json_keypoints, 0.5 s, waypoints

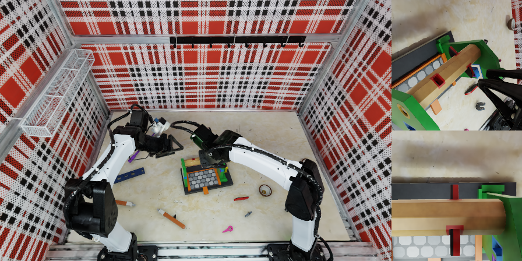R 320 -2 158, 38 5 -92, 19 -98 2, 20. L 338 139 209, 18 -77 -62, -18 -64 75, 53. Camera -121 64 886, 64 -1 -77, -1 -100 0
{"right": {"points": [274.4, -8.3, 268.5, 316.4, 17.9, 157.3, 324.2, -21.5, 158.3]}, "left": {"points": [315.9, 230.7, 283.0, 331.4, 115.3, 236.3, 344.4, 162.2, 181.9]}}

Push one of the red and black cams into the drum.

{"right": {"points": [268.3, -12.0, 281.4, 311.9, 17.9, 171.7, 319.9, -22.5, 171.6]}, "left": {"points": [316.1, 230.9, 282.8, 331.3, 115.2, 236.6, 344.4, 162.3, 181.6]}}
